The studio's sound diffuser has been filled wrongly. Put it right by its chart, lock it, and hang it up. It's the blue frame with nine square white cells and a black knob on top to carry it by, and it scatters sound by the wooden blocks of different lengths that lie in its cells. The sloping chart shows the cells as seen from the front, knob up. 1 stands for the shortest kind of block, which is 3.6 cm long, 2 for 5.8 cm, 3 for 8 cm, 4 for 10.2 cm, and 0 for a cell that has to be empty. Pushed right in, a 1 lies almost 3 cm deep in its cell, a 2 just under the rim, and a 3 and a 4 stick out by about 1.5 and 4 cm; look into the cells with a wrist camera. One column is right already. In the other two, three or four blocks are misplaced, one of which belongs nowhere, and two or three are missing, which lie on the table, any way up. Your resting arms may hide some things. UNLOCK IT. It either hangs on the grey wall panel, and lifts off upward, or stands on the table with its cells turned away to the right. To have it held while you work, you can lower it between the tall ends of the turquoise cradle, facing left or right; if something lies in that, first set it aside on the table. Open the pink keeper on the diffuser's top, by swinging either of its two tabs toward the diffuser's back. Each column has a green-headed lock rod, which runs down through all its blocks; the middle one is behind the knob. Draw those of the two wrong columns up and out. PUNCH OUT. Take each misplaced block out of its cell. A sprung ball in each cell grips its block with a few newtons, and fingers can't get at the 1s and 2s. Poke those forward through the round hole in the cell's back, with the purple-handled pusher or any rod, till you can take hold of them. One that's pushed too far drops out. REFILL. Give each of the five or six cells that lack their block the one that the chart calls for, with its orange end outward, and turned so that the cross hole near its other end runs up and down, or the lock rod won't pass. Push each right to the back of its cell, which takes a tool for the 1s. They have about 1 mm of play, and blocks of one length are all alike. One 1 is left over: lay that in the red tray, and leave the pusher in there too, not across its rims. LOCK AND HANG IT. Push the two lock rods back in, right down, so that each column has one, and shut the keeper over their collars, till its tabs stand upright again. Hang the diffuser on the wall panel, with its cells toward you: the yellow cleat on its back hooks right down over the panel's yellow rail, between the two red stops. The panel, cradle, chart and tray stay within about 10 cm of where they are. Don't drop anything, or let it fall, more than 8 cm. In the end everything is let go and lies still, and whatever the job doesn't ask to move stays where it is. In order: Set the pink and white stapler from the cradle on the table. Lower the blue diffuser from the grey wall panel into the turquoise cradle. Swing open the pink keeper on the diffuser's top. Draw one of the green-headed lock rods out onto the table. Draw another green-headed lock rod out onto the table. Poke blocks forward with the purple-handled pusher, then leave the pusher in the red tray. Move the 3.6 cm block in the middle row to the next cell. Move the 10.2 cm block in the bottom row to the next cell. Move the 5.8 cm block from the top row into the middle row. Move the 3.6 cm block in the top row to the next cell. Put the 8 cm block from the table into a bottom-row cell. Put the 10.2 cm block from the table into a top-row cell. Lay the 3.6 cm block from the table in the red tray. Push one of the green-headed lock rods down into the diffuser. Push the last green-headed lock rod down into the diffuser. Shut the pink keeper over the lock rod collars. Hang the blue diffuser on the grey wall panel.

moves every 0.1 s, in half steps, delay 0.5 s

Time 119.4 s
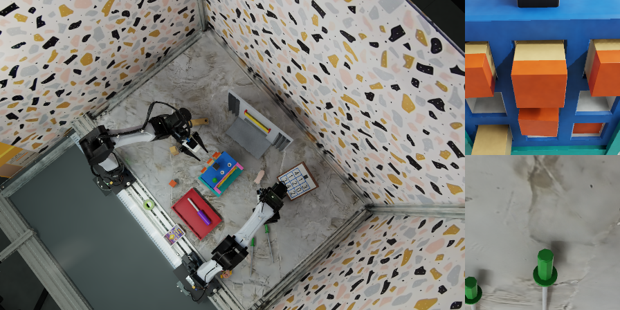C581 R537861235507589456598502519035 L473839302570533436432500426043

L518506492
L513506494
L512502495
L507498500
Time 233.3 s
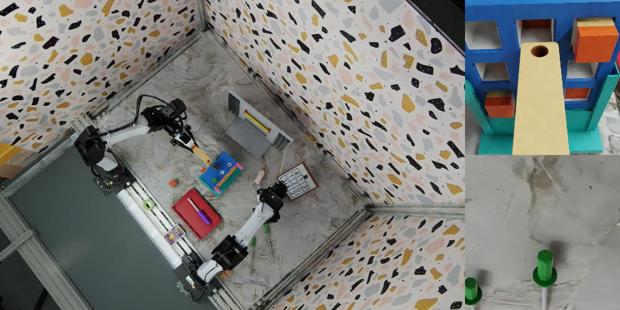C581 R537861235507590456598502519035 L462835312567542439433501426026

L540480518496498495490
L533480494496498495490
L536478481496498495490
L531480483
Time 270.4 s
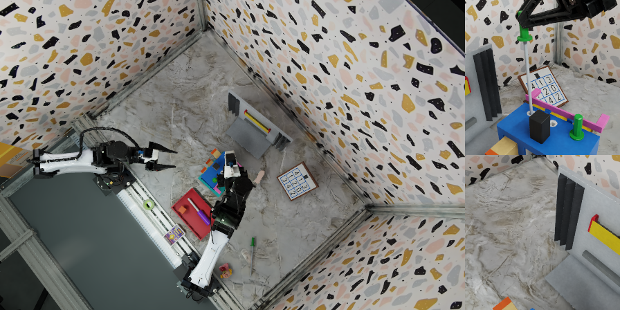C581 R498786294486551585599502515010 L451794294599506490490500401047

R497486494
R499488495
R499492497
hold
R502504501
R502504501
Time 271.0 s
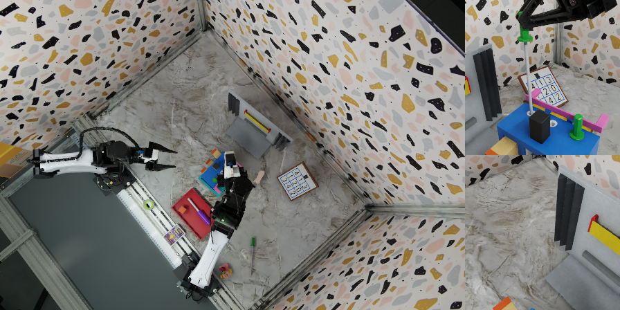C581 R497786294486550585599501515010 L451794294599506490490500401047

R502504501
hold
R502504501
hold
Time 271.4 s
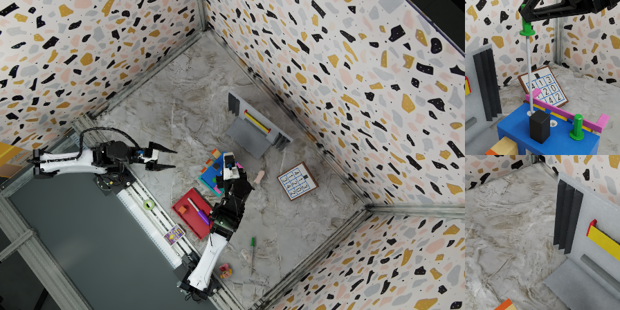C581 R497784293487549586599500515010 L451794294599506490490500401047

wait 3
R501506503
R501508503502502501490
R501514503
R499514502
R498502499
R499496497505500499490
R499494497505500499490
R499496497
R499500497
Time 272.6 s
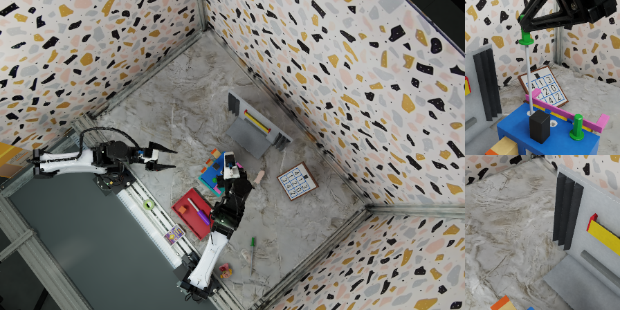C581 R497789294487551585599501515010 L451794294599506490490500401047

R499504497
R498502496
R499500497
R498498499505500499490
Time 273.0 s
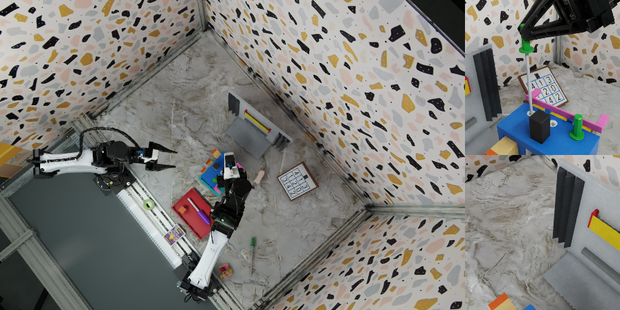C581 R497791294487550585599500515010 L451794294599506490490500401047

R498498499505500499490
R499500497
R499500497
R499500497
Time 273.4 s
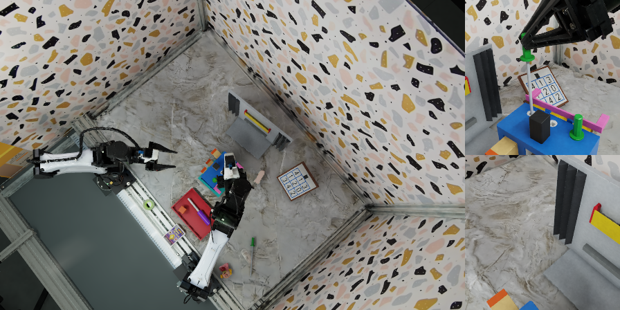C581 R497794294487551585599501515010 L451794294599506490490500401047

R498500499
R498500499
R498500499
R498500499
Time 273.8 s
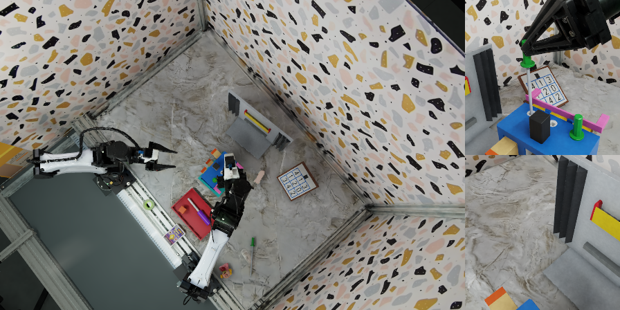C581 R497796294487551585599501515010 L451794294599506490490500401047

R499500497
R499500497
R498500499
R498500499
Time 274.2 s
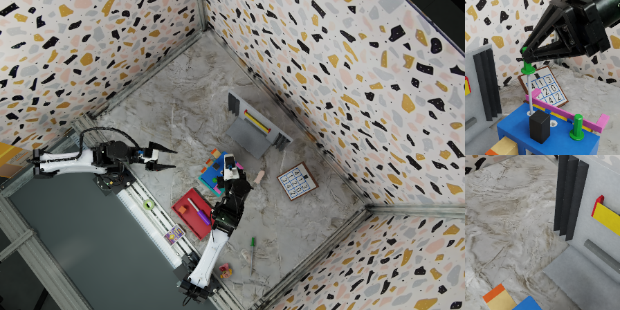C581 R497799294487551585599501515010 L451794294599506490490500401047

R500500500
R498502499
R498502499
R499500497
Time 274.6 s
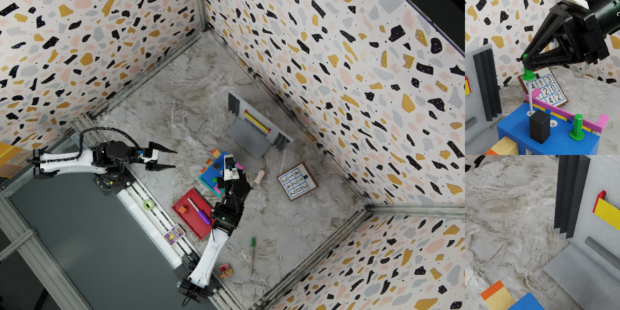C581 R497801294487550585599500515010 L451794294599506490490500401047

R498500499
R498500499
R498500499
R500500500
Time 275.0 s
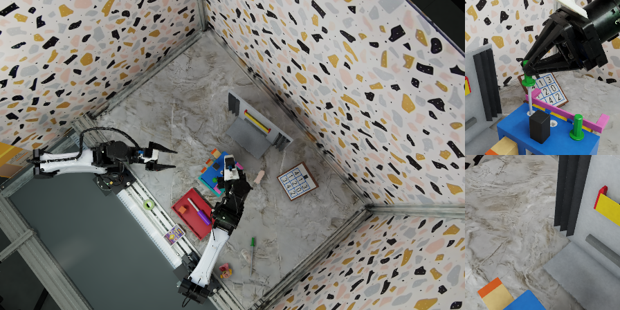C581 R497804294487551585599500515010 L451794294599506490490500401047

R500502500
R498500499
R499502497
R499500497
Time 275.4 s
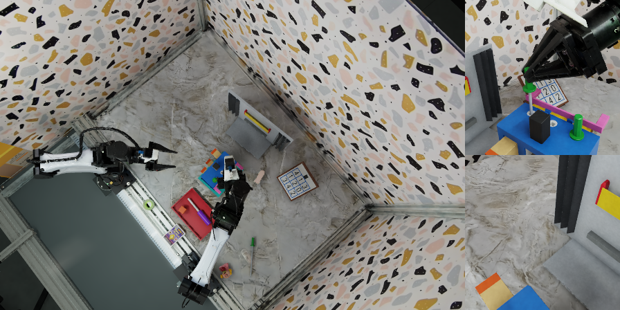C581 R497807294487550585599500515010 L451794294599506490490500401047

R498500499
R500502500
R500504500
R500502500
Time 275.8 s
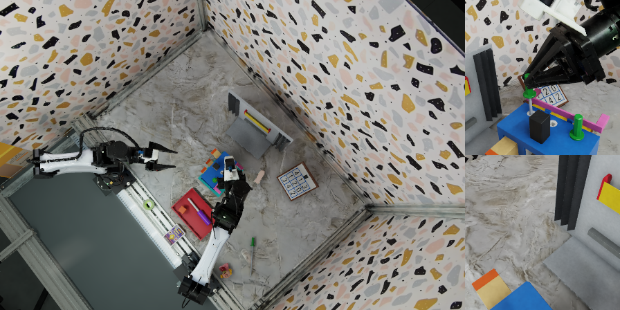C581 R497809294487550585599500515010 L451794294599506490490500401047

R500504500
R500502500
R498504499
R498504499
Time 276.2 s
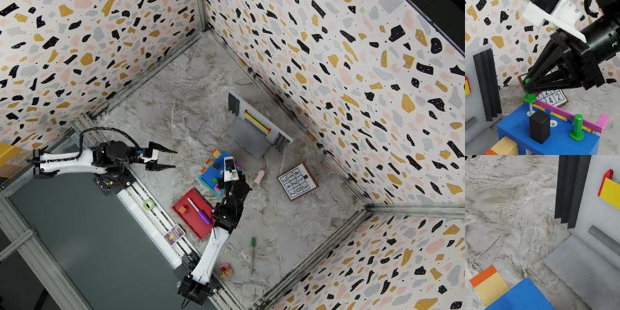C581 R497812294487550586599500515010 L451794294599506490490500401047

R500504500
R500502500
R500502500
R500504500
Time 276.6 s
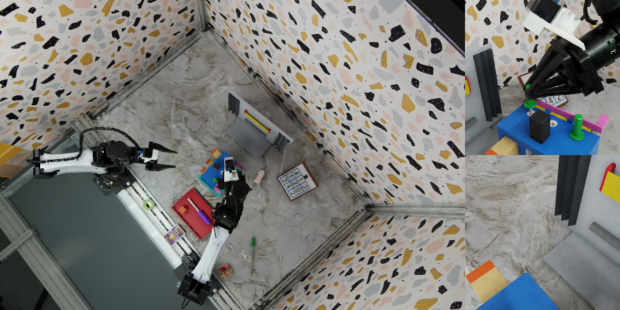C581 R497814294487550585599500515010 L451794294599506490490500401047

R498502499
R498502499
R499502497502500501490
hold
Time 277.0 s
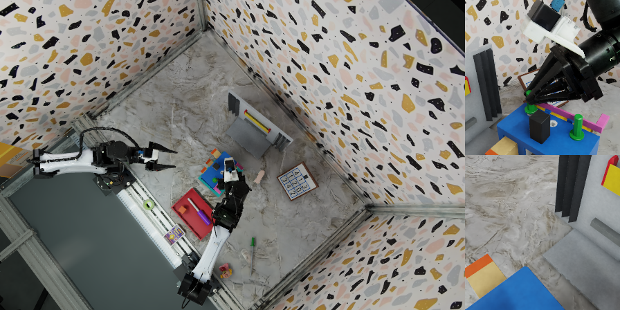C581 R497817294487550586599500515010 L451794294599506490490500401047

hold
hold
hold
R499500497499500502518
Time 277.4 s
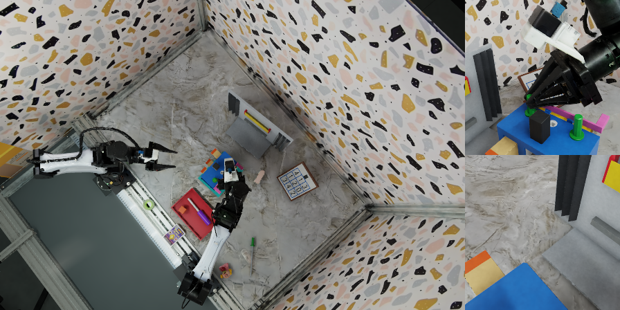C581 R497818294488549586599499515010 L451794294599506490490500401047

R498500499499500502518
R498500499499500502515
hold
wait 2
R500496484
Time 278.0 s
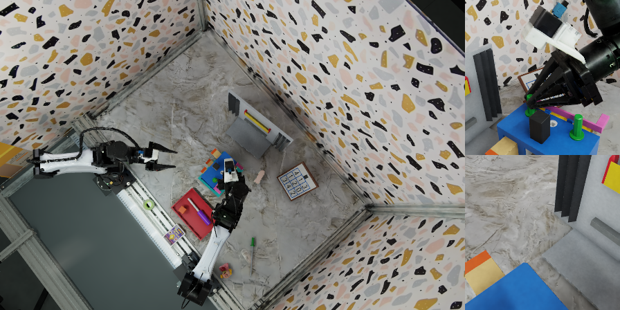C581 R497818294488549586599499515026 L451794294599506490490500401047

R502492469495498501500
R503484442490498501500
R507476423488496500500
R516490403476496498506
R520508392464496498506
R533536374441498498500
R545552357428498498500
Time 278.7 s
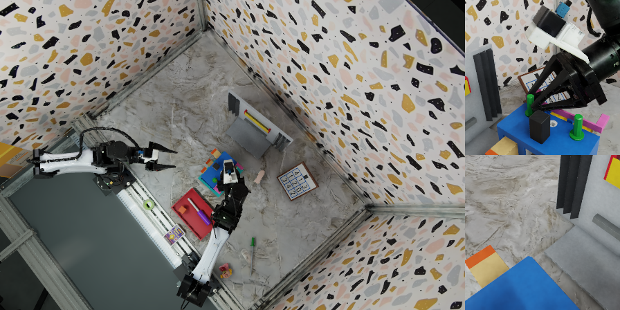C581 R497817290487551585599501515027 L451794294599506490490500401047

R556568338411502498500
R563590326400504498500
R564614324389506501500
R561622325384508501500
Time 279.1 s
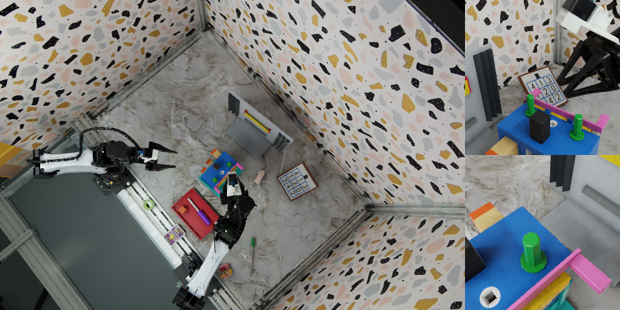C581 R502815275490562578599501512032 L451794294599506490490500401047

R552628341385510499500
R544630355388510498500
R531626377397510499500
R521624390403510500500
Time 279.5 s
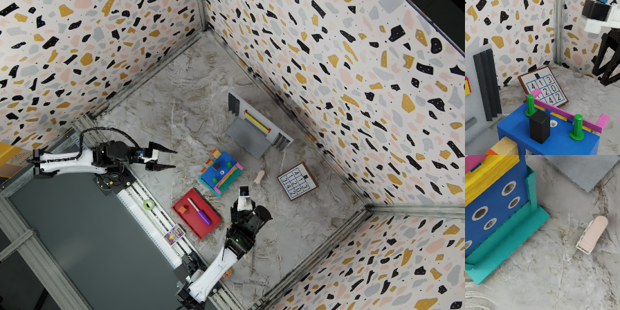C581 R514822254496587550600501505032 L451794294599506490490500401047

R510608406416508502500
R504588421429506503500
R501562438445504503500
R498544448457502503500
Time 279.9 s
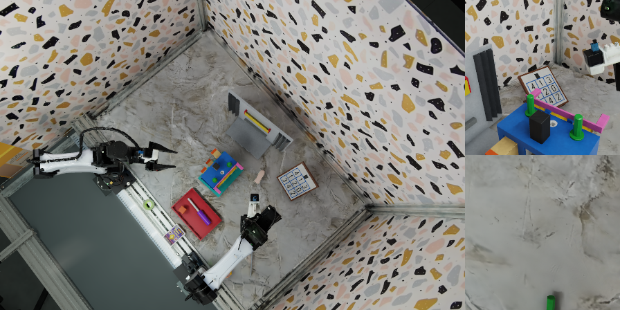C581 R523841236500600502600501497032 L451794294599506490490500401047

R495528460467500504500
R490520469474498506500
R491516476479498509500
R488512477482498508500
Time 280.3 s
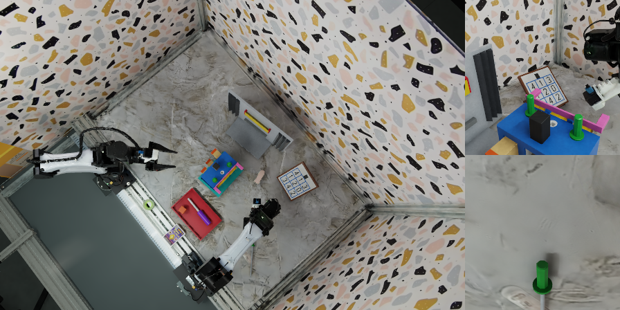C581 R525857226498595470600500493032 L451794294599506490490500401047

R488512477482498508500
R490510478483498509500
R489508480483498509500
R489508480483498509500
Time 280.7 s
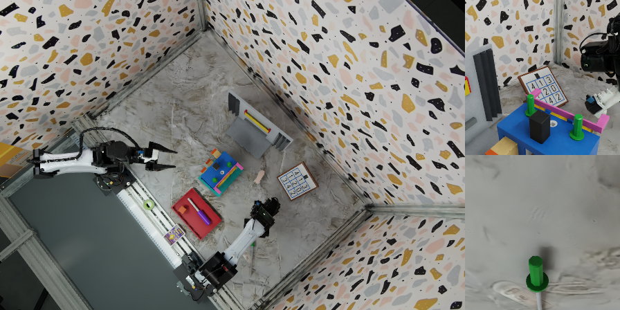C581 R525859224498593463600498492032 L451794294599506490490500401047

R489506480486498508500
R490500485490498506500
R493498492494498503500
R494498494
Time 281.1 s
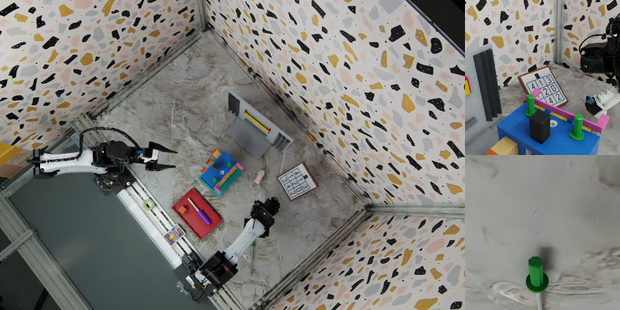C581 R525860223498592462600499491032 L451794294599506490490500401047

hold
hold
hold
hold
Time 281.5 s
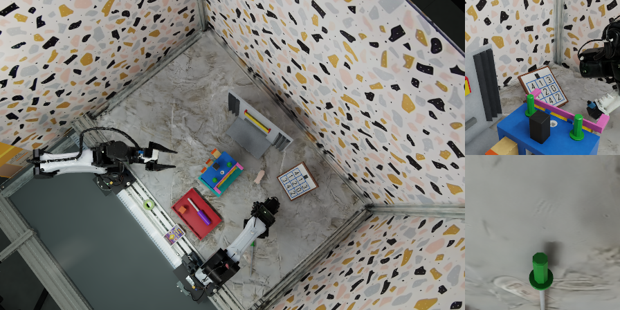C581 R524861221496590457600501492032 L451794294599506490490500401047

hold
R507512500503498499500
R512524495504498498500
R515546486505498496500
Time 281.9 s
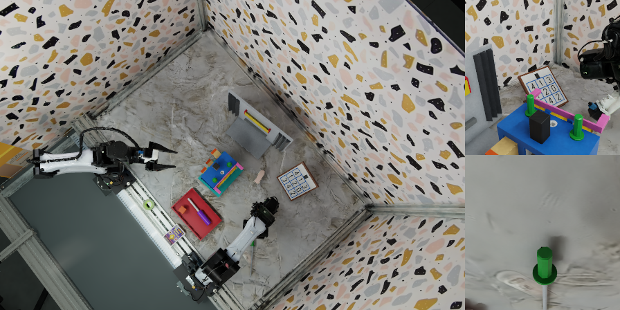C581 R524861221495589456600502493032 L451794294599506490490500401047

R515562481506496494500
R517564482507498495500
R519558490507498495500
R520544502508498493500
R516536504506498494500
R512526502505500496500
R511518501
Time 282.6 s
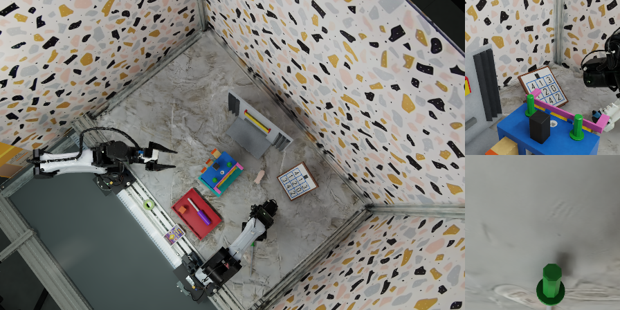C581 R522869216494588454600504493032 L451794294599506490490500401047

R511512501
R511508501
R511506501
R511506501
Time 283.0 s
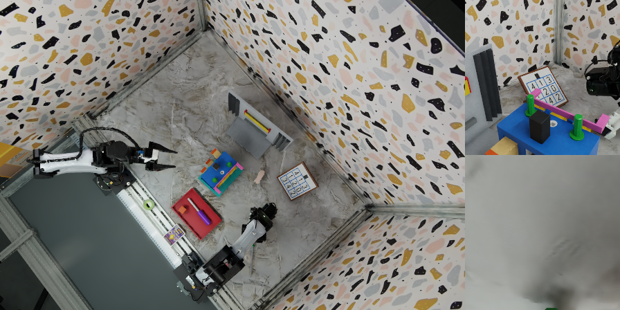C581 R523874215495589455600503494032 L451794294599506490490500401047

R509506501
R506504501
R504504500
hold
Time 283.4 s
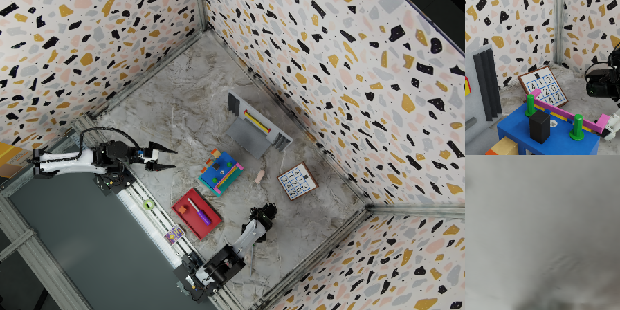C581 R523875215495589455600502494032 L451794294599506490490500401047

hold
hold
hold
hold
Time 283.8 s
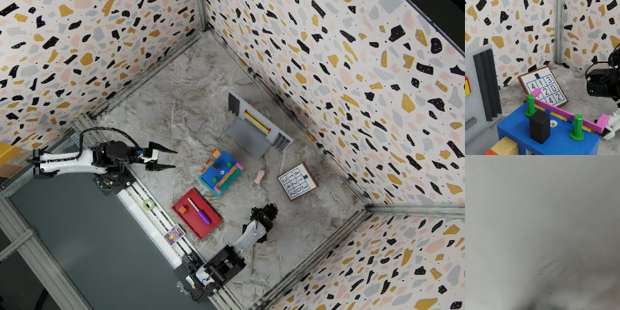C581 R524876215496590456600502493032 L451794294599506490490500401047

R500500500500500500467
R500500500500500500467
R500500500500500500486
R498500499500500500491
R498500499500500500491
